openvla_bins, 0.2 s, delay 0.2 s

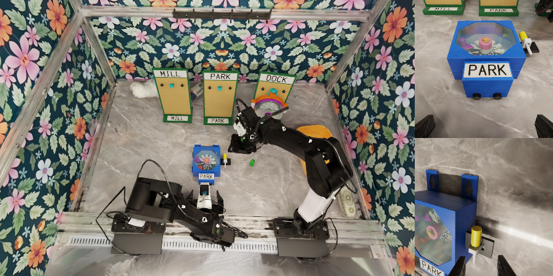R 109 52 1017, -41 38 83, 91 13 39, 31. L -8 214 948, 3 -57 82, 100 3 -1, 92. Camera 990, 0 -51 -86

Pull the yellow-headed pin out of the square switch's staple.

128 128 128 127 129 129 88 128 128 128 128 128 128 255
